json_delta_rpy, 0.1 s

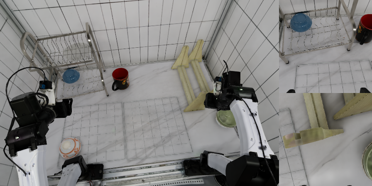R 261 -345 192, 38 0 -93, -18 -98 -7, 44. L 241 336 309, 82 0 -58, 0 -100 0, 69. Camera -100 0 864, 55 0 -83, -4 -100 -3

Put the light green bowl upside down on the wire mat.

{"right": {"position": {"x": 0.5, "y": -13.0, "z": -3.5}, "rotation": {"roll": -1.2, "pitch": -0.4, "yaw": -0.4}, "grip": 0.46}, "left": {"grip": 0.76}}
